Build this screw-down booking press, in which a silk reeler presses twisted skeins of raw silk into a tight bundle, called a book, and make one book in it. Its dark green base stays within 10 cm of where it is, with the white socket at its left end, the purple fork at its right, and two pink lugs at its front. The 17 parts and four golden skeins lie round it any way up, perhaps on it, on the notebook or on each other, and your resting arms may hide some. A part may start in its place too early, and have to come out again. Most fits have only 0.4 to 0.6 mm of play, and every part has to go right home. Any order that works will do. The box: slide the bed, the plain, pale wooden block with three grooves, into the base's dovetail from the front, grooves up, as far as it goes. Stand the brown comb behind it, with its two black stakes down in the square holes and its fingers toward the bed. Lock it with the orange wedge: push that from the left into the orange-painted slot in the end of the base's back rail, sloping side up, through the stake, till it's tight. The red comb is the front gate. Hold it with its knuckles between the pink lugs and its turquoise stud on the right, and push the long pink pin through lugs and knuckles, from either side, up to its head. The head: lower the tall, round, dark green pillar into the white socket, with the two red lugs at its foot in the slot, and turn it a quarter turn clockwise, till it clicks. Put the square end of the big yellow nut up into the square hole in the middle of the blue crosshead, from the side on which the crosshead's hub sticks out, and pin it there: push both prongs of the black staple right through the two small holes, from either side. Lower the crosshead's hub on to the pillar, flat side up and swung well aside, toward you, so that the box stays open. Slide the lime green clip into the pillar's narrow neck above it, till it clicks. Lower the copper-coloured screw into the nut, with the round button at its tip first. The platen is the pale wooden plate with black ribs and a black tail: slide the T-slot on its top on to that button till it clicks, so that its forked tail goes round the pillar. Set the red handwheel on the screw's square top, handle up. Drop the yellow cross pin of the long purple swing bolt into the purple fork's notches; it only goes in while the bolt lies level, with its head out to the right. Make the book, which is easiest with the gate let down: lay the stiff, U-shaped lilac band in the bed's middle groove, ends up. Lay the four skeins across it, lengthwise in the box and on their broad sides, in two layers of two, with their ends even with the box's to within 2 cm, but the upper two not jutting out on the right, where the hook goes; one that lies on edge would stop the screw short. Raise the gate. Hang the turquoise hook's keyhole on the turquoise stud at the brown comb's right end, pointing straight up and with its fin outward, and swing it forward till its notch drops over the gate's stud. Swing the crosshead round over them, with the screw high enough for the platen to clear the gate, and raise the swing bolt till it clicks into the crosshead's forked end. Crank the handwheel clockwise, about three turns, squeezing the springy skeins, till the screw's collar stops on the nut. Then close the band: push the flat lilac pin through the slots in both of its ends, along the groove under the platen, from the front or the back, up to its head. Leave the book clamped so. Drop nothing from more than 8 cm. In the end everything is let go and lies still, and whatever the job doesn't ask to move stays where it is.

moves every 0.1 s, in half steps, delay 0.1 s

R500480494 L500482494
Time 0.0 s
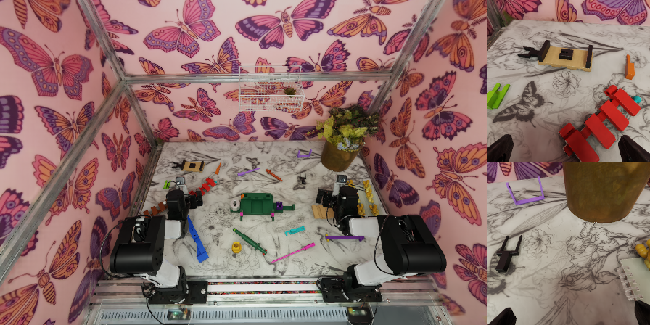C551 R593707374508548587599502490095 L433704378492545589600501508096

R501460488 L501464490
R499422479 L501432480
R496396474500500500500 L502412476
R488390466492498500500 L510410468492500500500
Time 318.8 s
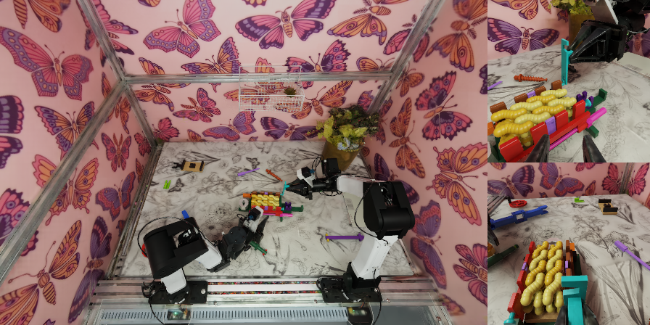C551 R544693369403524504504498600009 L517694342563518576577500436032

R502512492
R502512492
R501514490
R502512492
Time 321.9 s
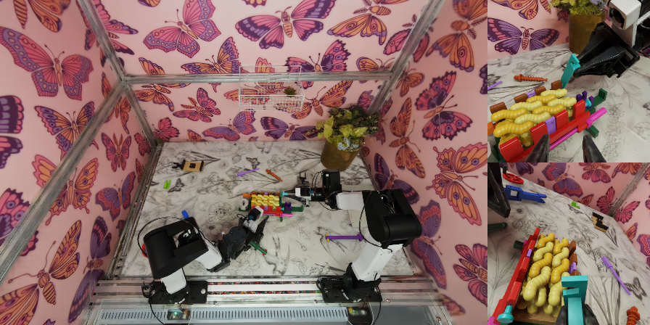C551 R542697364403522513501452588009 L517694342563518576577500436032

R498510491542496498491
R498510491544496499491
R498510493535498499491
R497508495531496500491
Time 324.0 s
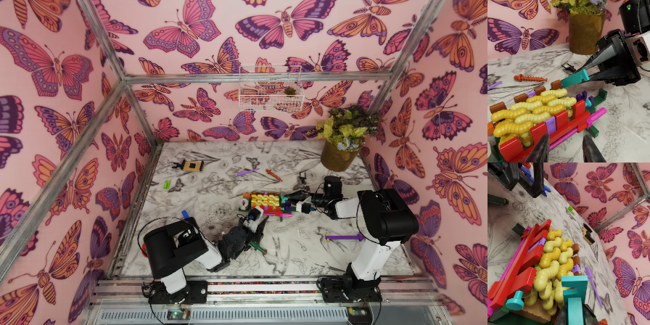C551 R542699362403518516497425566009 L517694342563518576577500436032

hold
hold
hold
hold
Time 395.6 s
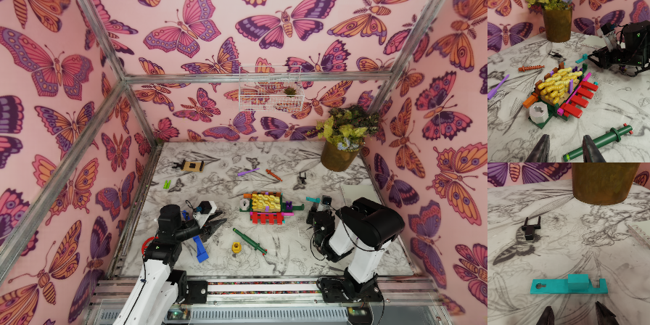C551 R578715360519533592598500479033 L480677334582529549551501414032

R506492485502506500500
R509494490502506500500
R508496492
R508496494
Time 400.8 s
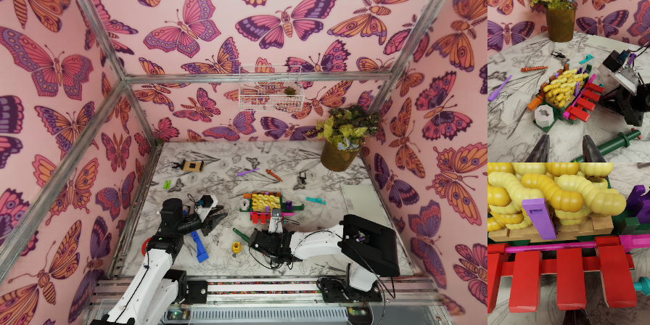C551 R525716336498564577600505498000 L480678339582530548551499414032

R495462519500496494500
R495452521
R499448529
R503454530
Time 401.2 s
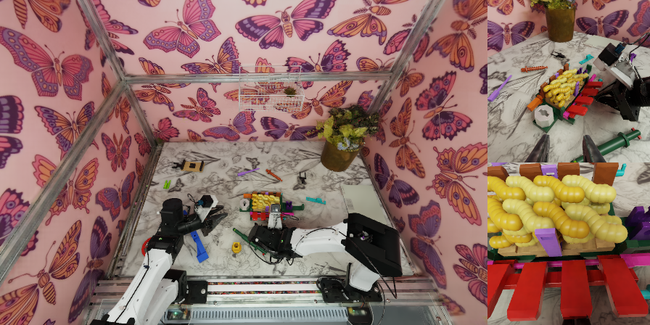C551 R524711339498563577600505499000 L480678339582530548551499414032

R504464532498496493500
R503472530498496493500
R500478525498496493500
R498482522497496495500
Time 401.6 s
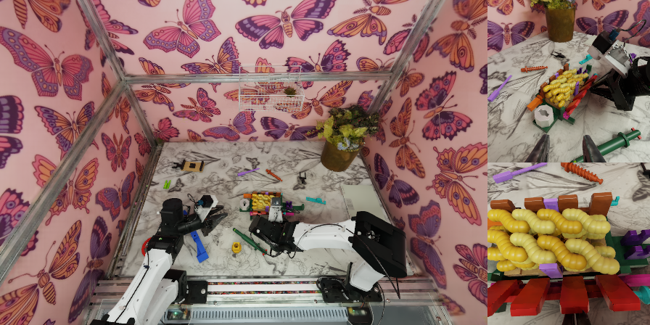C551 R525707344499563578600504498000 L480678339582530548551499414032

R496482522497496495500
R498484524
R496484524
R496488524
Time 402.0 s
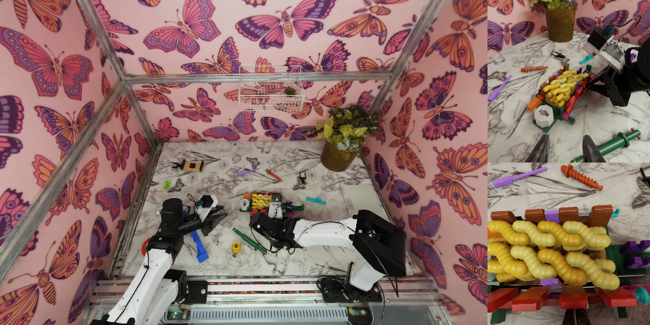C551 R525706346499563578600503498000 L480678339582530548551499414032

R496490522
R496490517
R492492515
R491492512
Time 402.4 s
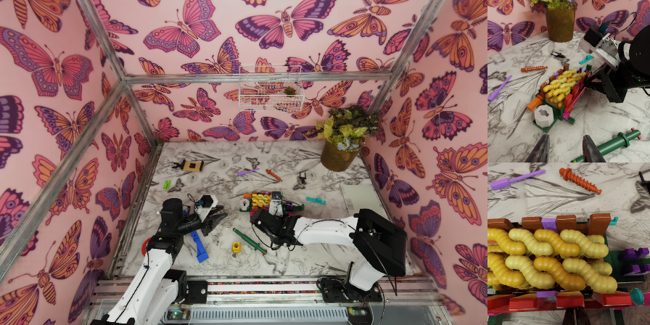C551 R526705348500564577600502499000 L480678339582530548551499414032

R491490510
R491492510
R491492510
R494494509
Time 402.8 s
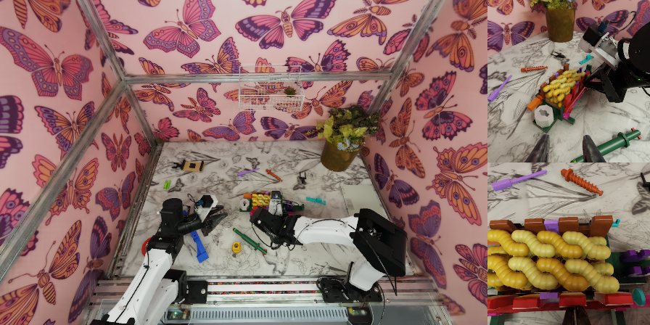C551 R525705348499563577600502499000 L480678339582530548551499414032

R499500504
R502504500
R502506499
R502506499
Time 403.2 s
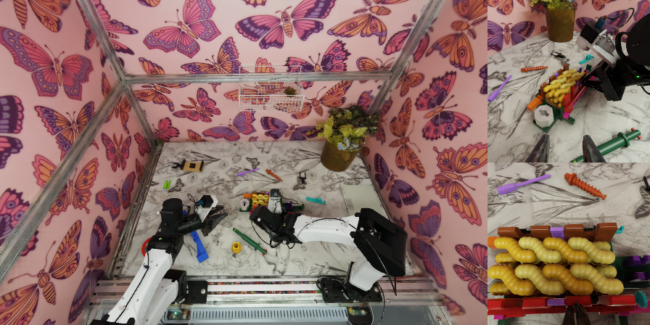C551 R524703349498563577600503500000 L480678339582530548551499414032

R502506499
R502506499
R502504499
R502504499
R502504499
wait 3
R503492482500500500530
R501480465500500500530
R525468459499488498520
R543450460498478500500
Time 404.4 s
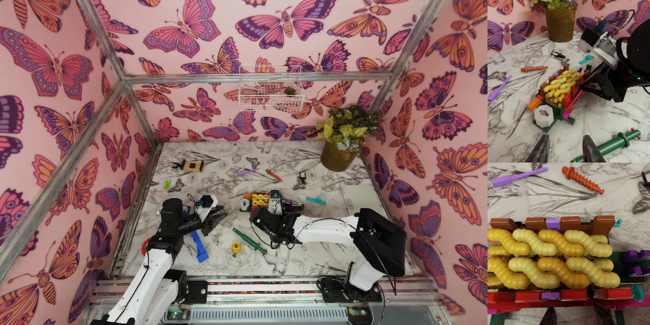C551 R525705347500565576600500501029 L480678339582530548551499414032

R571448479496466499500
R580460494493456494500
R557482502494462492500
R545488501494452492500
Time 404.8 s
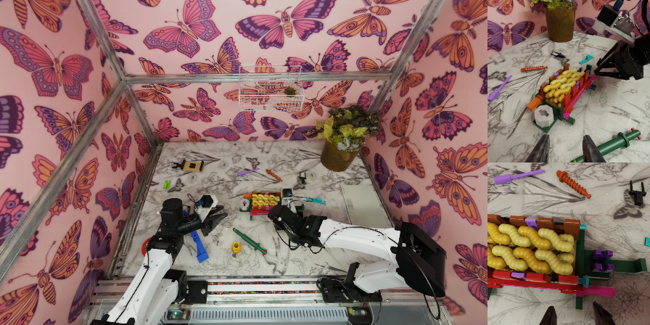C551 R538697345492568573599499511029 L480678339582530548551499414032

R541488500494444492500
R533488498497452497500
R537480501499450498500
R537486499495442495500
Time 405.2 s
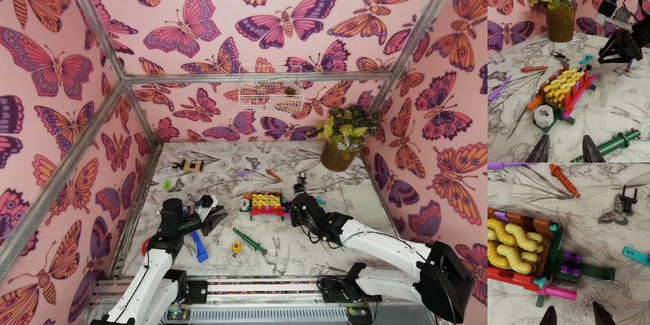C551 R549696347483571568596497527029 L480678339582530548551499414032

R530494495495450495500
R538494495495446495500
R534498494493436494500
R526496496495448497500
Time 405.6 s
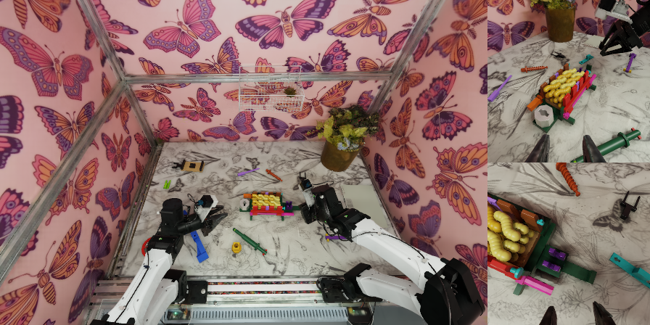C551 R559695349474576560590495544029 L480678339582530548551499414032

R526488505499444498500
R518484511498434500500
R517484513500446502500
R525488517502444500500
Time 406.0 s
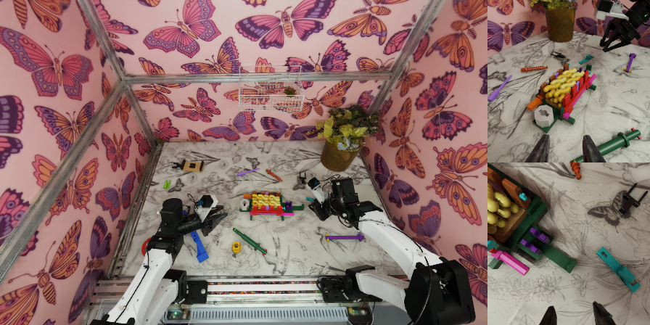C551 R570697352467581549581496559029 L480678339582530548551499414032

R521492516500436500500
R515490514501448502500
R526494519502448500500
R527496515500442500500
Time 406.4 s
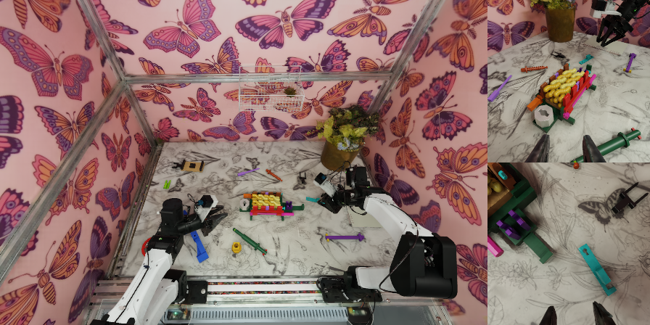C551 R579698356460584537566498576029 L480678339582530548551499414032

R519494515500450502500
R530498518500450502500
R528500511498446501500
R520496511499454504500
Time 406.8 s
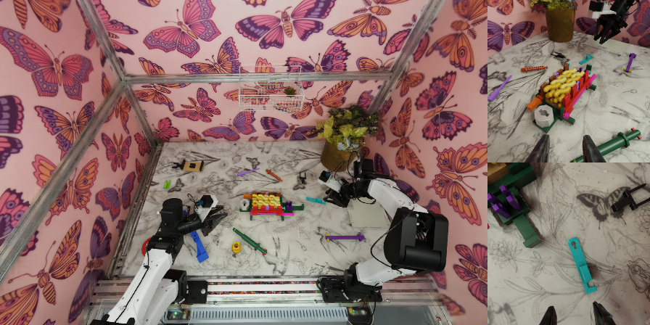C551 R586699362456586526551499586029 L480678339582530548551499414032

R518508509497458503500
R506512500497460503500
R505514505497464503500
R501512504497470505500
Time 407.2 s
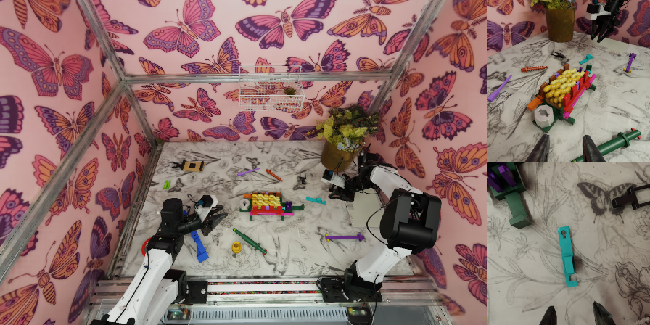C551 R593702367454587516534500594029 L480678339582530548551499414032

R492510498499480506500
R485506494500488506500
R478506490500492506500
R477510492500494506500
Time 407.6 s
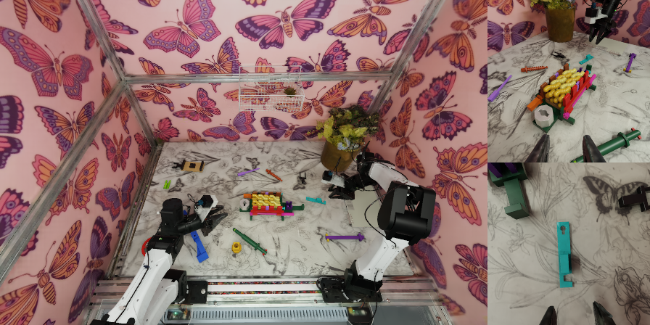C551 R594704368453588512526501597029 L480678339582530548551499414032

R477514492499496506500
R473518491499496506500
R473518491498496508500
R476514490496496507500
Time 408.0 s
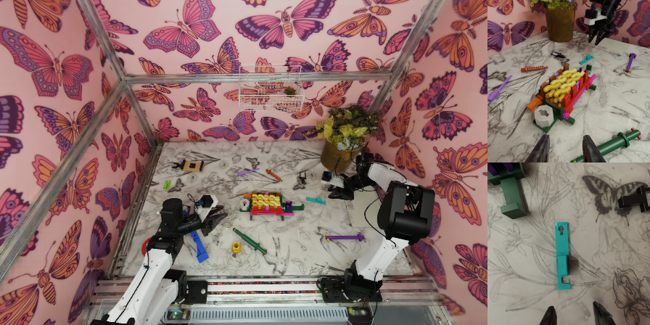C551 R593706369453588512525500597029 L480678339582530548551499414032

R480510491496498507500
R480506491496498507500
R480502491499498506500
R480502489499498506500
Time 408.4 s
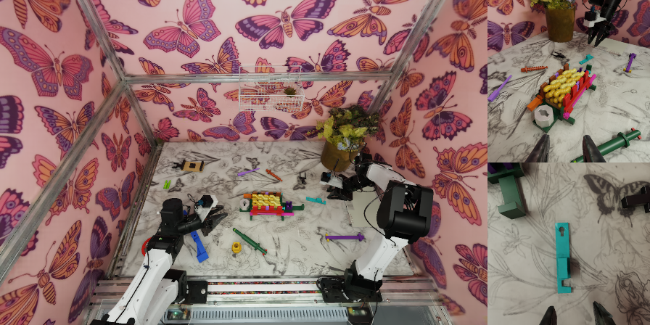C551 R593707369453588512525500597029 L480678339582530548551499414032

R480502489496498507500
R482500489499498506500
R487496495499500506500
R489496493
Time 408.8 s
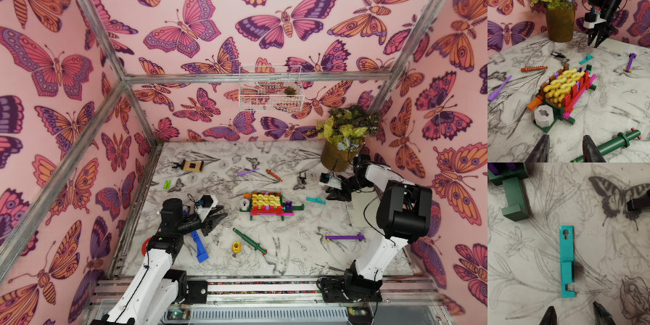C551 R592708368452587511524501597029 L480678339582530548551499414032

R494494499
R496494499
R499494498
R500496498
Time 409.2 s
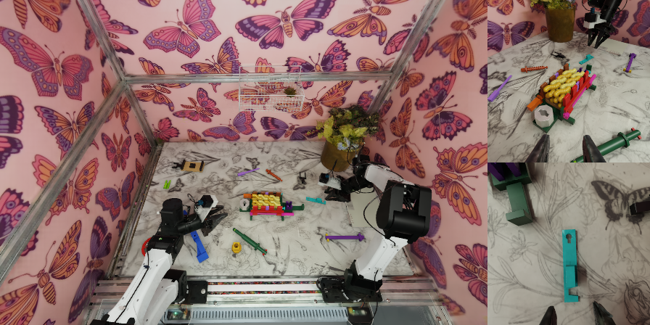C551 R591708368451586510524502597029 L480678339582530548551499414032

R500496498
R500496498
R500496500
R500496500
R502496500
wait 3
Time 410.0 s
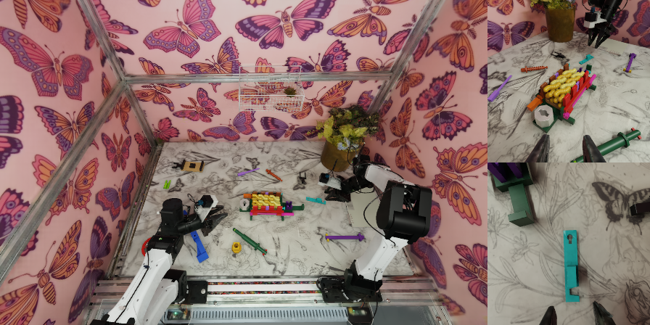C551 R590707367451586510524502597029 L480678339582530548551499414032

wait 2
R495510503
R489522503
R484532506
R483538510
R491530512
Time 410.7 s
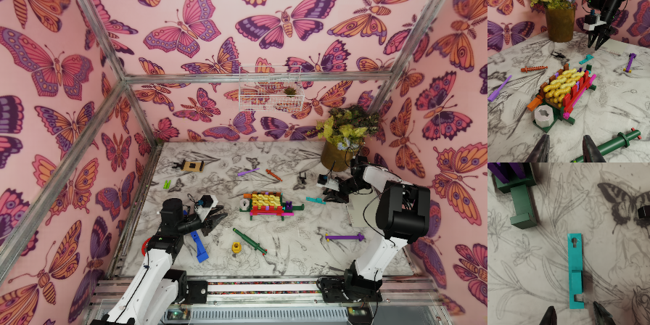C551 R588709367450586510524503597029 L480678339582530548551499414032

R493532513
R493534513
R491538510
R494534509
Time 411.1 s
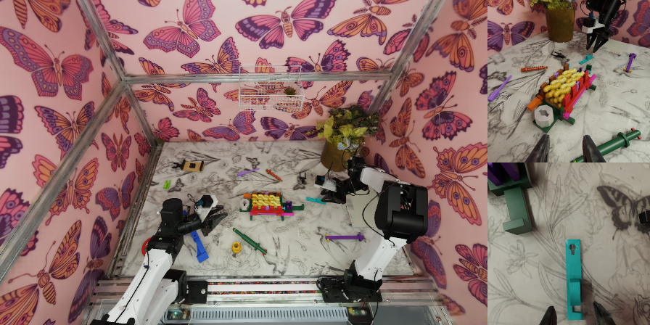C551 R587711368451586511524501597029 L480678339582530548551499414032

R494536507
R494538507
R492540506
R490542506
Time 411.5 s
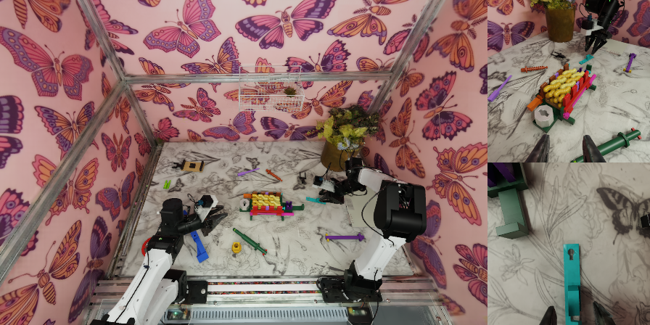C551 R586713369451586512524500597029 L480678339582530548551499414032

R495536505
R499530506
R501526504
R501526502
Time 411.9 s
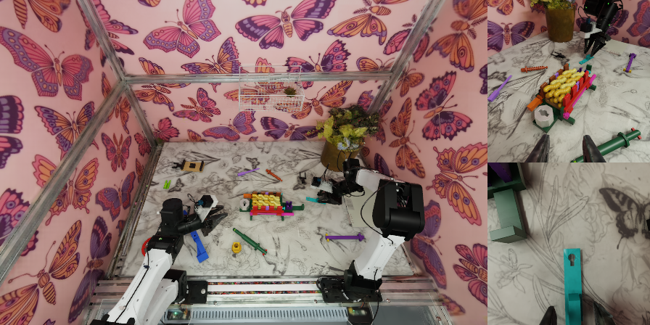C551 R585715369451586512524500597029 L480678339582530548551499414032

R501526502
R502526500
R500522500
R500512500
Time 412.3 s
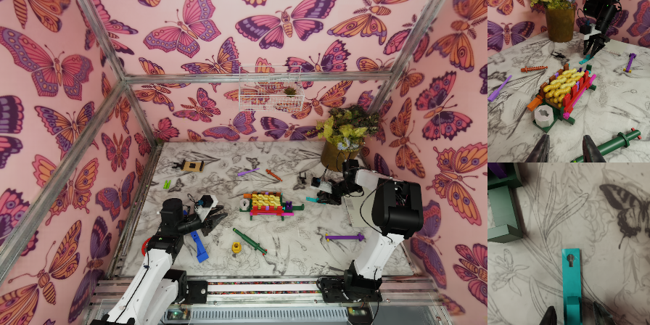C551 R585717369451586511524502597029 L480678339582530548551499414032

R502504500
hold
hold
hold
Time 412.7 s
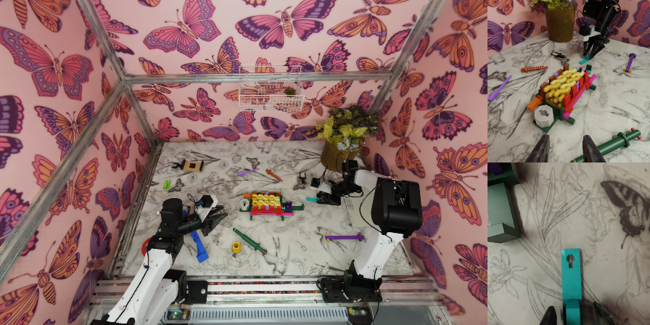C551 R585718369451586511524502597029 L480678339582530548551499414032

R500500498500500500471
R500500498500500500471
R502500500500500500489
R502500500500500500492
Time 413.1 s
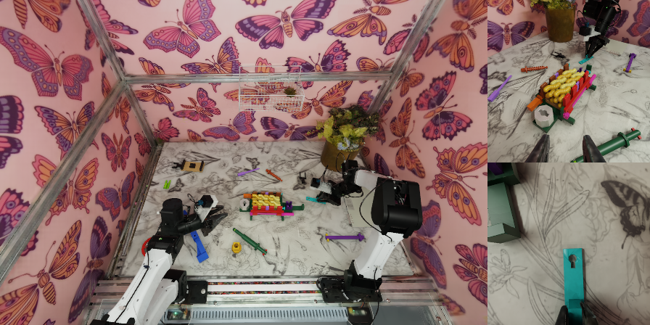C551 R585718369450586511524502597009 L480678339582530548551499414032

R502500500500500500492
R502500500500500500492
R500478498 L518504509497500503500
R500458498 L535508517496500507500
R499430498498504500492 L556512533495500513500
R498404500498506500492 L564514549492494516500
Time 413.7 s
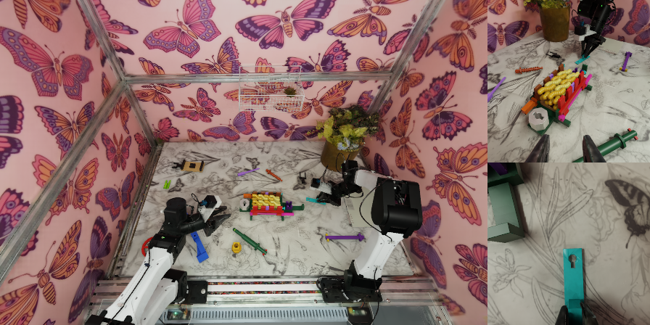C551 R584717368450586508524505597009 L486679338584533543546499411032

R497400503500508500492 L549510550496488515500
R491414496494514500492 L550508554498486516500
R483436485485518502492 L552506557498484516500
R479448478476524504492 L565510560496488517500
